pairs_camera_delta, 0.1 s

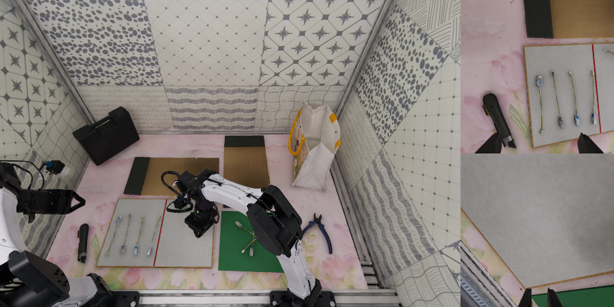R -105 274 833, -18 83 53, 56 -36 75, 14. L -480 150 739, 25 22 94, 97 -5 -24, 63. Camera 896, 0 -63 -77

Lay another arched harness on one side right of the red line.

R: position x=+42 y=-1 z=-11 rotation rx=+1.0 ry=-10.7 rz=-12.5 grip=+1 | L: position x=+0 y=+0 z=+0 grip=-1
